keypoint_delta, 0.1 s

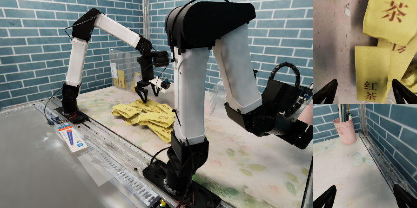R 412 281 489, 80 37 48, 48 10 -87, 92. L -28 317 843, 10 99 1, -59 7 -80, 90. Camera 377, 0 39 92, 100 0 0

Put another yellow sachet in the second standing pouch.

R500500500500500500500500500 L500510499478495495486507502
